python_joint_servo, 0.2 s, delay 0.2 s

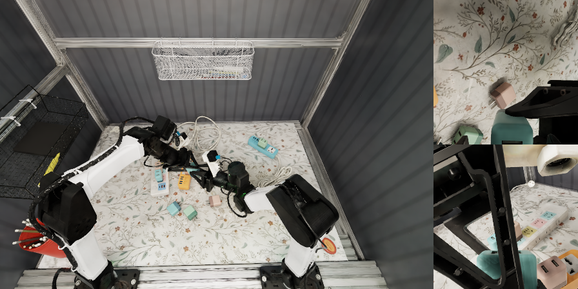R joints 32 104 39 59 -31 11, 338 16 157, 44 89 -10, 86 -45 -26, 39. L joints -26 108 94 -55 32 -22, 346 37 169, 2 -61 -80, -19 -78 59, 61. Camera -52 -61 793, 63 -1 -77, -2 -100 0
right.servo_j([0.563, 1.819, 0.683, 1.030, -0.536, 0.193])
right.gripper.move(0.039)
left.servo_j([-0.455, 1.888, 1.639, -0.964, 0.565, -0.377])
left.gripper.move(0.061)

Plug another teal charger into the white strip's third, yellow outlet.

right.gripper.move(0.026)
left.servo_j([-0.456, 1.871, 1.635, -0.958, 0.563, -0.379])
left.gripper.move(0.062)
